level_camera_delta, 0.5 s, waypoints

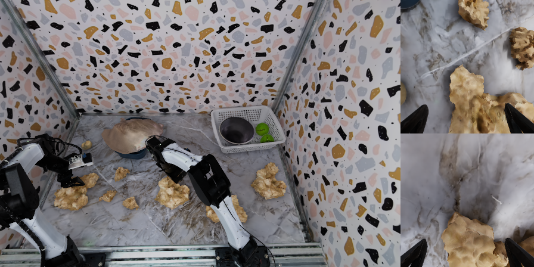R -92 896 484, 11 98 16, 73 3 -68, 90. L -487 851 444, 36 92 14, 35 0 -94, 90. Camera 930, 3 78 63, 100 -4 0

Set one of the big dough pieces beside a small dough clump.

R504514498497499497421 L500500500
